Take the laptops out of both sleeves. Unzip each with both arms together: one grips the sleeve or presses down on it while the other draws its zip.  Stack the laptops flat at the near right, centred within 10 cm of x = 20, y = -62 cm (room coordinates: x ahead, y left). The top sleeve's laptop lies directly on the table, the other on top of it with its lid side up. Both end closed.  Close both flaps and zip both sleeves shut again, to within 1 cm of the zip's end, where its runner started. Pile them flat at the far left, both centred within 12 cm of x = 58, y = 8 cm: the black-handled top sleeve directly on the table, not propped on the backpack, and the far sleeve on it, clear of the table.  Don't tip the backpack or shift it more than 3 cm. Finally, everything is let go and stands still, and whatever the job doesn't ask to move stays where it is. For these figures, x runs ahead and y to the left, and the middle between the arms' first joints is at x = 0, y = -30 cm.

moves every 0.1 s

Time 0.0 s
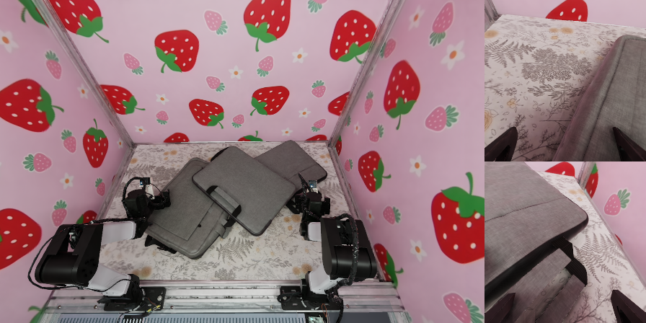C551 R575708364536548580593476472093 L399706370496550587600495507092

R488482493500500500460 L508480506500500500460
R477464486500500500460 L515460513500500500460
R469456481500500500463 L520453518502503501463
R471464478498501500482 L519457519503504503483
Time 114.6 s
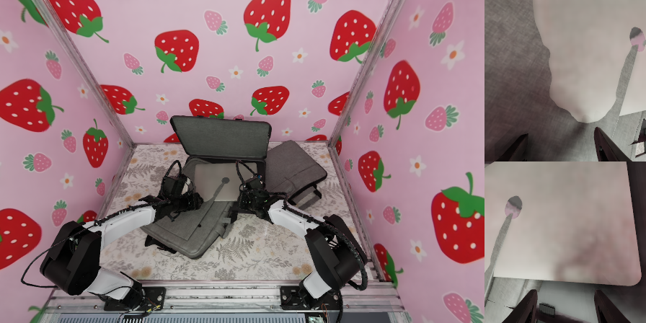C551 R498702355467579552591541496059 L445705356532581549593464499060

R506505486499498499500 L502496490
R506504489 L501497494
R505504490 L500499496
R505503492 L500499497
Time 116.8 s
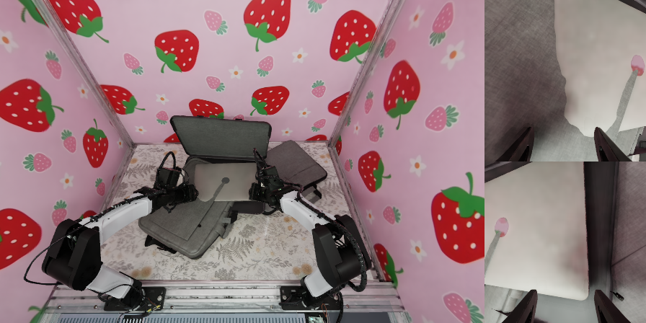C551 R511699363467580550592539499059 L440700362528582550593465505060

R496511513 L503505510
R491513511 L504510510
R491513511 L505515510
R492514509 L505519507
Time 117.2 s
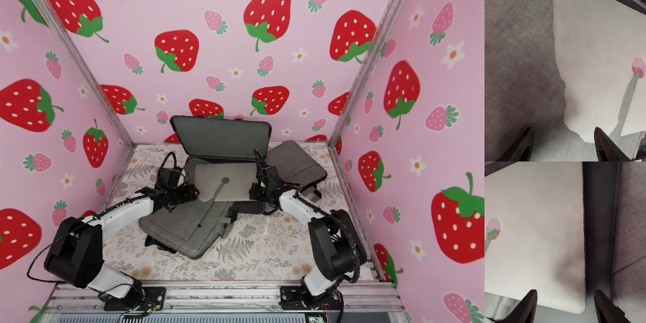C551 R510702365466580550592539501059 L440702363529581551593464504060

R493513506 L505516506
R494511505 L504510506
R490508505 L511506507
R485507504 L518505506
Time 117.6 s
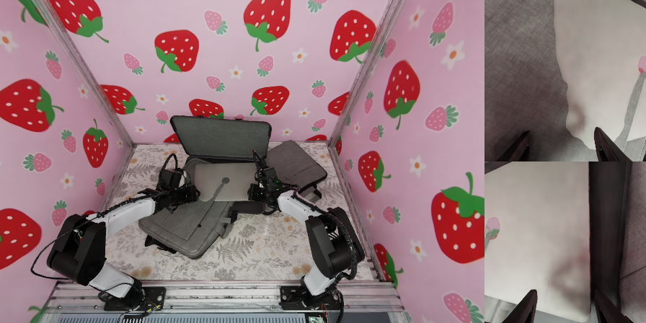C551 R508704365465579550592539502060 L441704364529581551593464504060

R481507504 L523506505
R480505505 L523504507
R482503506 L514501510
R484500507 L513500509
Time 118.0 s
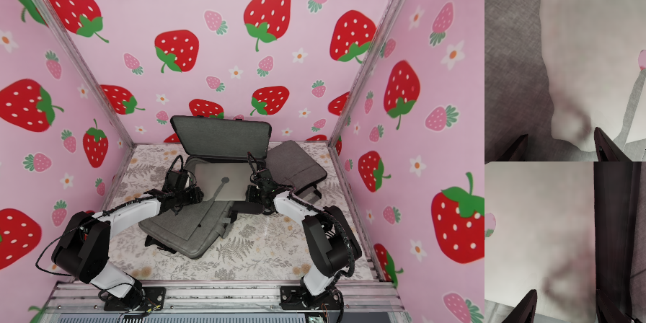C551 R507705365468580551593536501060 L444705363526582551594467505060

R484499502499500504500 L513499503500501496500
R484499497499499504500 L513498498500502496500
R484498490499499504500 L513498491500502496500
R484499484499498505500 L513498486500503496500
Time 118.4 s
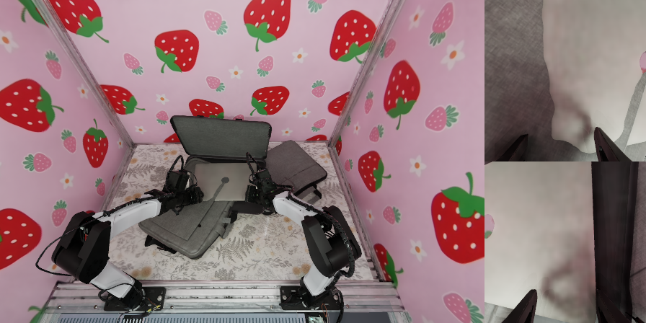C551 R507705364470580552594535500060 L444705363524582552595468506060

R484499484499498505500 L513499485500503495500
R485499483498498505500 L514499485499504495500
R485499486498498505500 L514498486499504495500
R486499485498498505500 L514499486499504495500
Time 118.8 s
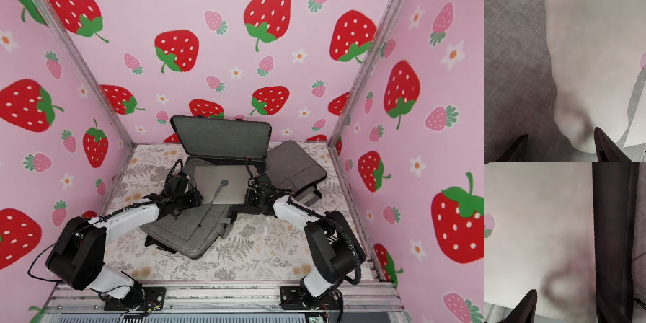C551 R506705360470580552594535500060 L443705359523582552595469506060

R486499486498498506500 L515498486499504494500
R486499486498498506500 L515498487499504494500
R486499487499498505500 L515498488499504494500
R486499487499498505500 L515498488499504494500
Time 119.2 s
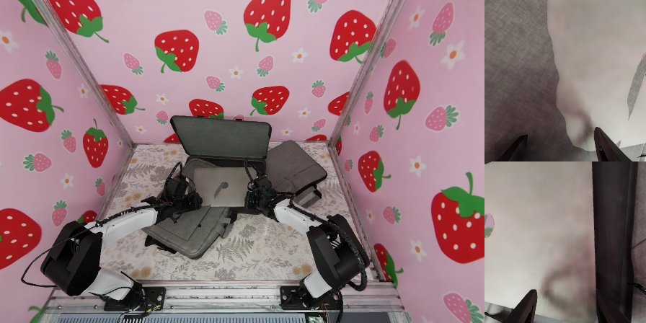C551 R506705357470580552594535500060 L443705356523582552595469507060

R486499490499498505500 L515498490499504494500
R486499493498498506500 L515498492499504494500
R486499495498498506500 L515499495499504494500
R486499495498497506500 L515499495499505495500
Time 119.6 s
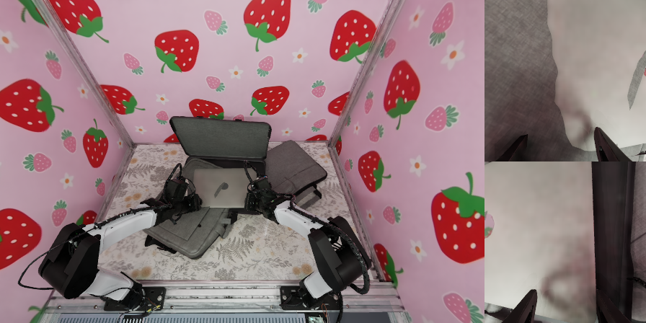C551 R506705356471580552594535499060 L443705355523582553595468507060

R486499495498497506500 L515498496499505495500
R486498495498497506500 L515498496499505495500
R486499495498497505500 L514498496499504495500
R487499495499497505500 L514498496499504495500
R487499496499497505500 L514498496499504495500
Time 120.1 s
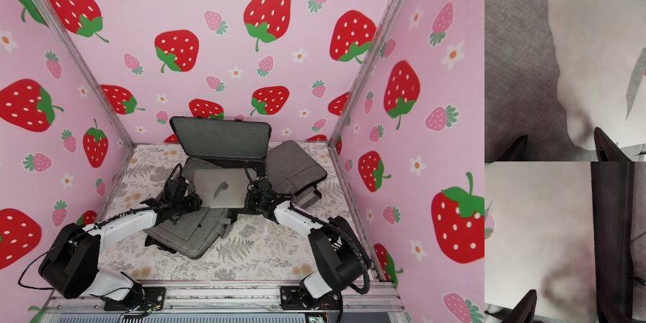C551 R506705356471580552594535498061 L443705355523582553595469507060

R487499496499497505500 L513498496499504495500
R487498496499496504500 L513498496499504495500
R487498496499496504500 L513498496499504495500
R487498496499496504500 L513498496499504495500
R487498496499496504500 L513498497499504495500
R487498496499496504500 L513498497499504495500
R487498496499496504500 L513498496499504495500
R487498496499496504500 L513498496499504495500
R487493496499496504500 L514493496499504495500
R488488496499496504500 L514488496499504495500
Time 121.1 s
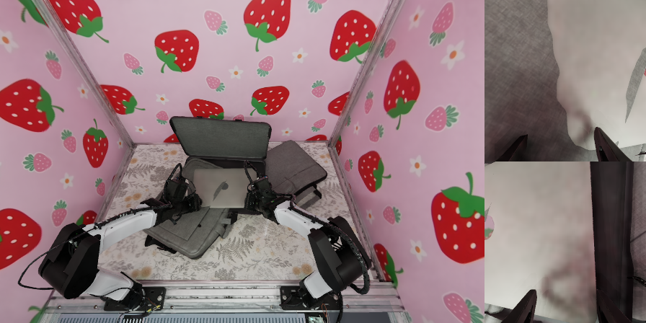C551 R506705356471580552593535498061 L444705355523582552595469507060

R488481494499496504500 L514481495499504495500
R487475493499496504500 L514474494499504495500
R487470491500496505500 L513470492500504494500
R487466491502497505500 L513466492502503494500
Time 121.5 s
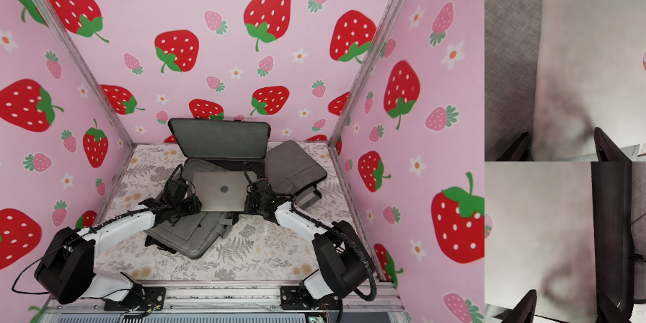C551 R506704351471583548594534497061 L444704350523585548595470507060

R488468488504497506500 L514468489504503493500
R488472485505498506500 L514472487506502493500
R488477484506498506500 L514477485507502493500
R488483482506498506500 L514483483506502494500
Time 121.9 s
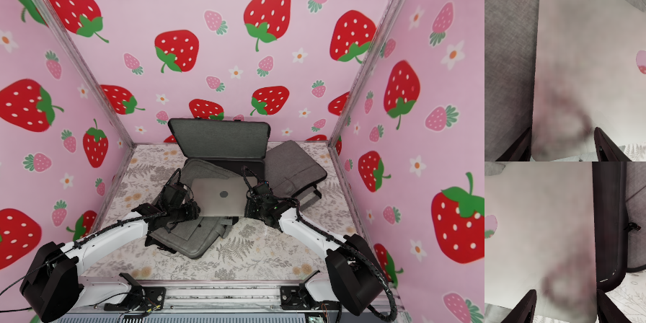C551 R506700343471584546594534497061 L444700341524585547595470506060

R488488484506498506500 L513488486506501494500
R488491487506498506500 L514491489506501493500
R487494497506498506500 L513494499507500493500
R487496506507499506500 L513496508507500492500
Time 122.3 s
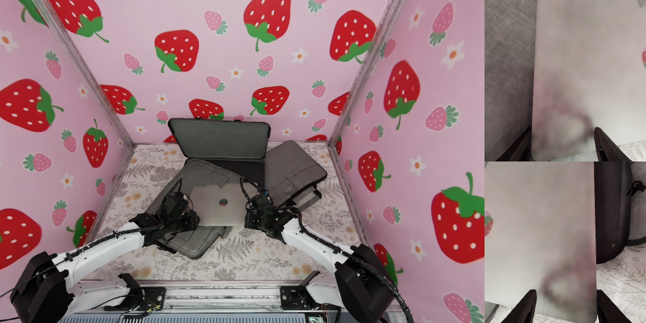C551 R506703334471585544594534498061 L444703333523586545596471505060

R489493514508500506500 L511493516508499492500
R490490517509500507500 L510489519509499492500
R499488518509500506500 L501487519509500492500
R508488518508500506500 L492486519509500492500
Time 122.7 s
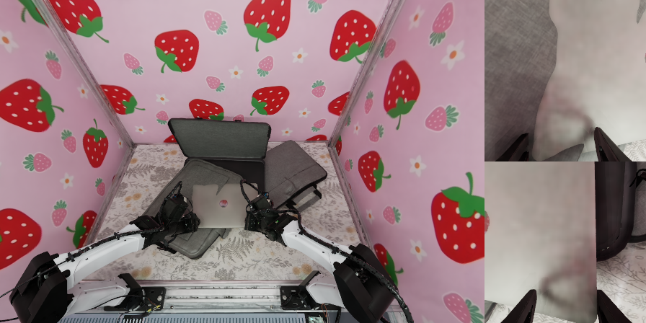C551 R506705334469584544593536499061 L444705332526586545595469505060

R515482518508500506500 L486482518508500493500
R521479518508500503500 L481479517508500497500
R523465516508501499500 L480465515507499500500
R523454514507502496500 L479452513506498503500
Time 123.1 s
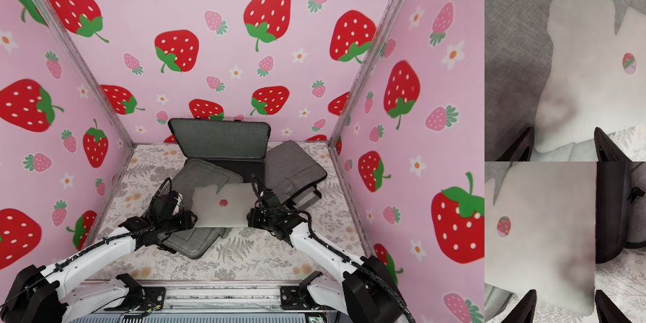C551 R507698335459579546589545502061 L443698334535581547591459502060

R521463512505503494500 L481461511504497505500
R520478511504504493500 L480479509503496507500
R522499507501504491500 L478502504499496509500
R522504506500505490500 L478507504499495509500
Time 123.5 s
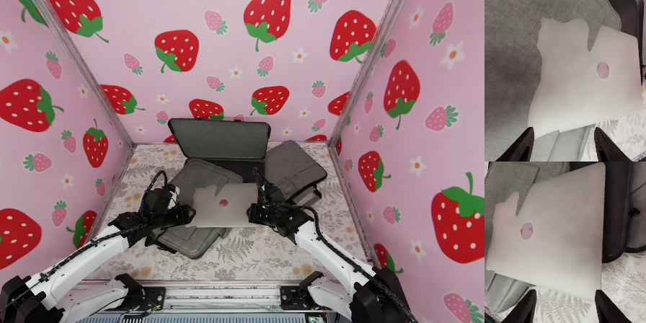C551 R507690335457577547588547505061 L444689335538579549590457499060

R521502509502505491500 L479505507500495509500
R520501511502506491500 L479504508501495508500
R517499511503505493500 L483502508501496507500
R512498509503504494500 L488501507501497506500
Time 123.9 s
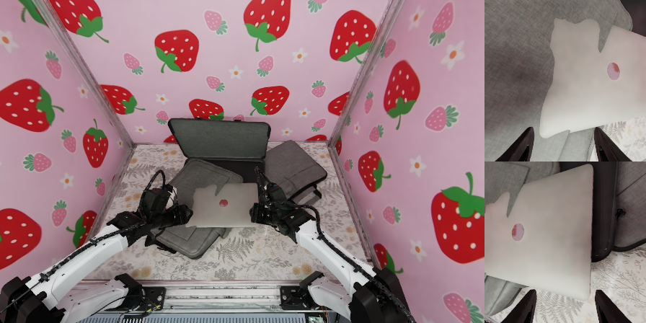C551 R511691336461579547590543503061 L440691335533581549592461501060

R508499507502503496500 L494499505501498504500
R505500504501502497500 L497498504
R502500503 L499497503
L500498502
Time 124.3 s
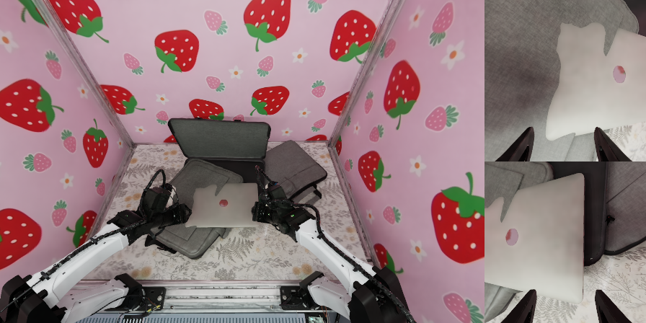C551 R512691338465580549592539502061 L438691336530581550593464502060

hold
hold
hold
hold
R518488500500500501509 L509484487500500499478
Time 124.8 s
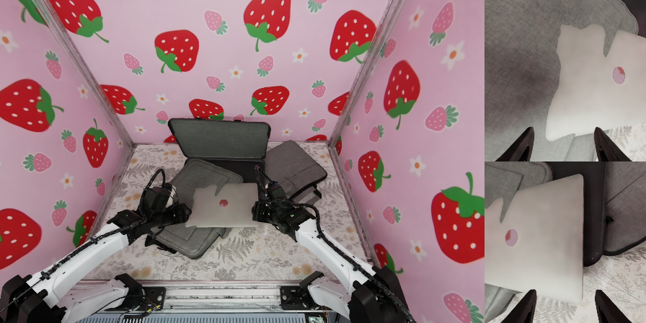C551 R512691338465580549592539502061 L438690337530581550593464502060

R537477500500500501509 L517468474500500499478
R547478501503496499505 L522469473503501503488
R543486499506489497500 L519479477504502507500
R532500496506484495500 L509497485503500511500
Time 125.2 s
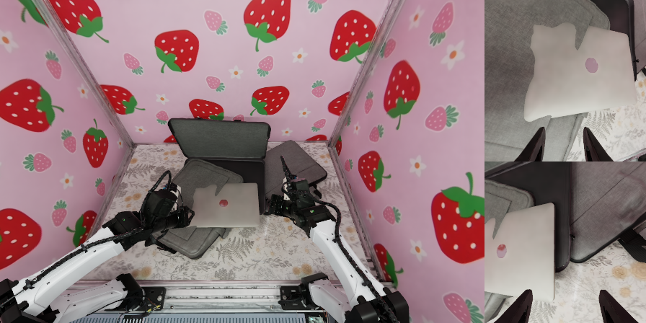C551 R530684342470578555593537499069 L447680330531579552594466495039

R528508500506482494500 L505505489503500513500
R526511504507480495500 L506504493505502514500
R527515507508480495500 L508502494506503514500
R525519511508480495500 L509500496507504514500
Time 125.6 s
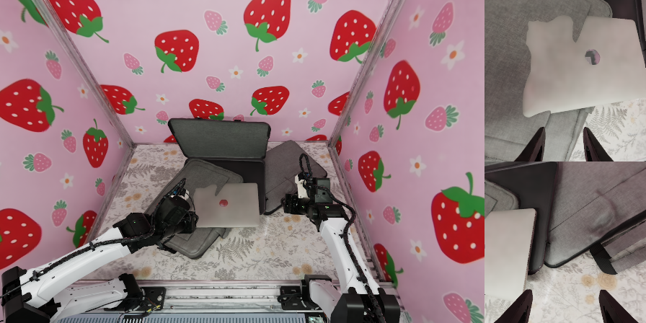C551 R543686345469577556595530511069 L451682327523581554597480489039

R523518515509480495500 L509500496507504515500
R522516518511480495500 L509500496508504515500
R521515521512480495500 L509500496508505516500
R521513525514480495500 L508501496509506516500
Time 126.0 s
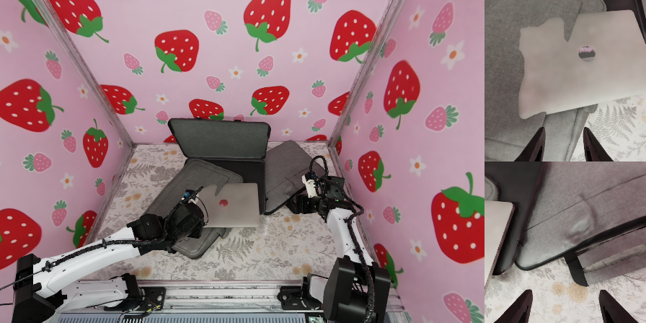C551 R554693350467576556594523524069 L456682326516580558598494481039

R520511527515481495500 L507500496509506516500
R520510530517481495500 L508500496509506517500
R519511531518480494500 L509500497509507518500
R515511529518481494500 L508500497509506517500
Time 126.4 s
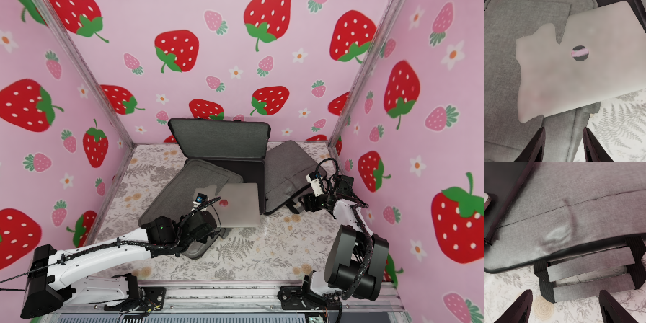C551 R564700358464573558591515539069 L460682324509577563596510474039

R509516526518481494500 L508501496510507519500
R504521523518481494500 L510501496511509521500
R499526517515485496500 L512502496512510522500
R495529511511490498500 L512502497512510523500
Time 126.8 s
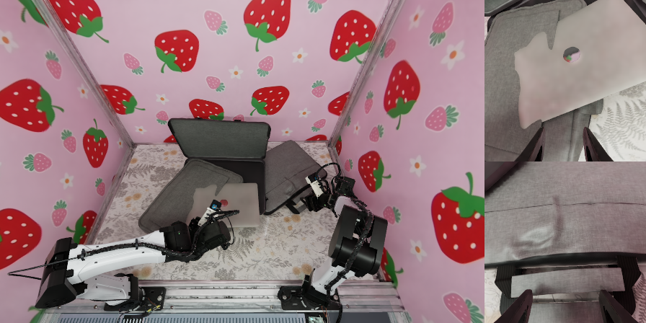C551 R568709365461569561586503552069 L466683323502573569589529466039

R490527507508493500500 L511502497513510524500
R487527505505495502500 L512502498513510524500
R485519507504496503500 L511503498513511525500
R482511508503496504500 L510504498513511525500
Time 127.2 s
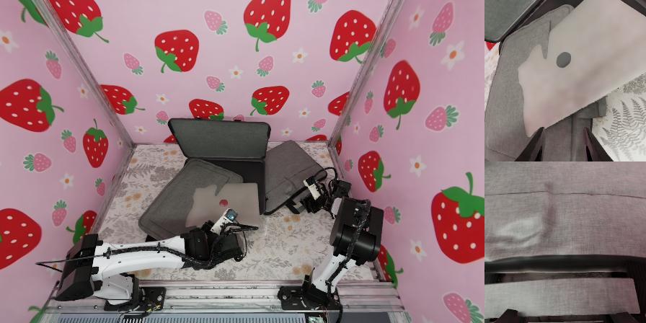C551 R568716368461567563584499554069 L472685322496565576576551460039

R480505509502497504500 L510504498513511525500
R480503509501498504500 L510505498514512525500
R483503510500499504500 L511506498514512524500
R486502512500499503500 L511506498514512524500
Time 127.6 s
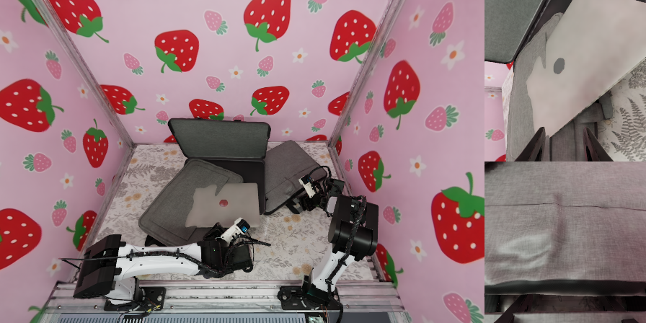C551 R564717371459566563583499555069 L476689321492555583557571458039

R488501514 L513507499514512523500
R486500515500499503500 L513508499514512523500
R489497510501499503500 L513510499514512522500
R493494503501499503500 L512512499514512523500
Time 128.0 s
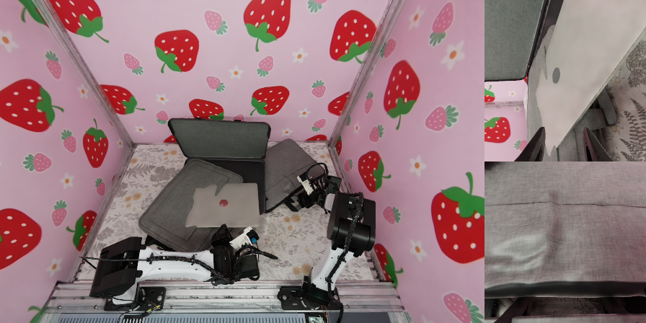C551 R562718374460567562584499555069 L481692321492544589535585461039

R496480497501499503500 L510514498514512522500
R497465495501499503500 L507517498513511522500
R497461494502498503500 L505514498511509518500
R496454494501501503500 L505513498510509517500
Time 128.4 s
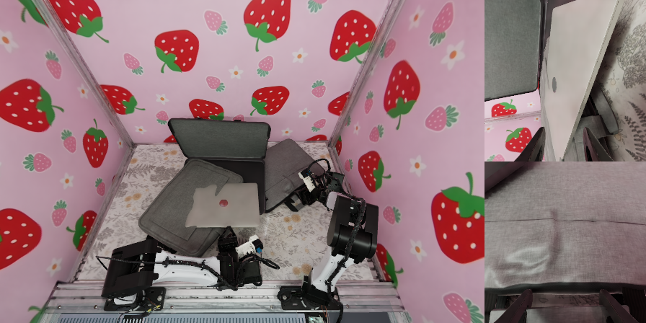C551 R563709375461566564584497554069 L484697322494535594514593466039

R496457492499504504500 L505514497510509516500
R495459490497506504500 L504516497510509516500
R499457491496511504500 L503512496508506512500
R502457492495515504500 L502506497506504508500
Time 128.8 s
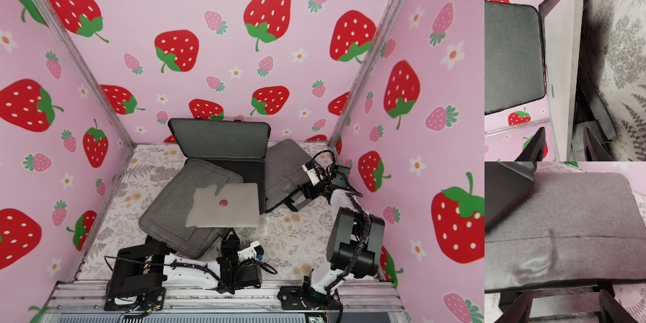C551 R564697374464565567587497550069 L485702322497529596500596471039

R503460492495517504500 L501501496505502504500
R504461492494518504500 L499501496504501503500
R506462492494518504500 L497502496503501503500
R508464492494518503500 L496503495503501503500
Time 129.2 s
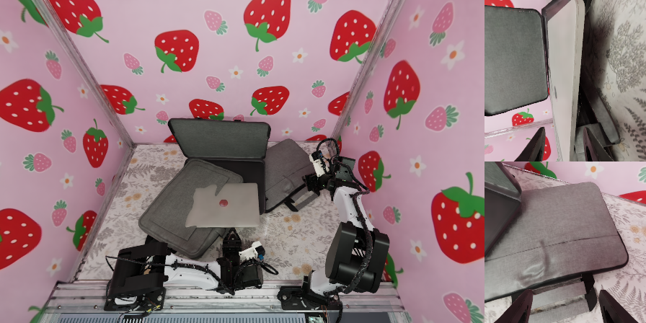C551 R568681374477566571595498532069 L486701322498526596498596474039

R511463491495518503500 L496503496502501502500
R512463490495519503500 L496503498
R513465491495518503500 L498501500
R516465491495519503500
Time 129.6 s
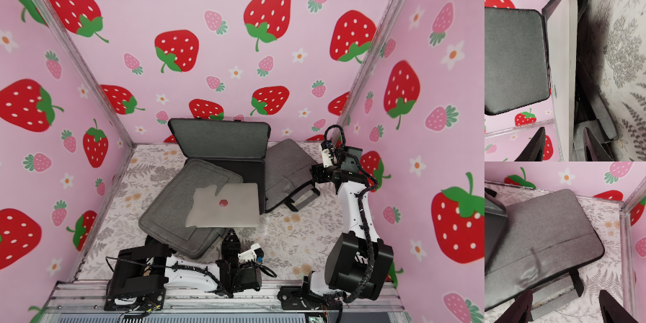C551 R573668374491568573599498514069 L485702321498525597497597475039

R517467490495518503500
R517470490496518503500
R512482490496513503500
R510488491495511503500
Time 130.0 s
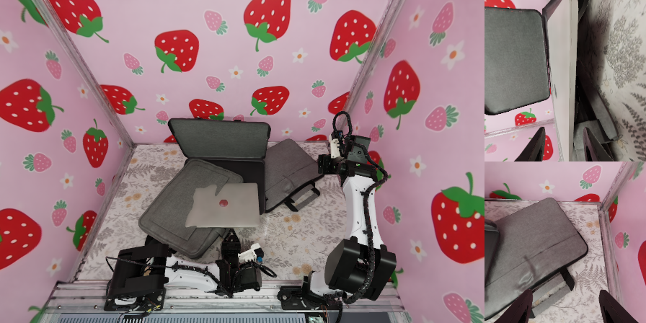C551 R578658373501569573600498500069 L485702321498525597497597475039

R511492492495510503500
R512490494497510503500
R511493496497509503500
R508497496497507503500
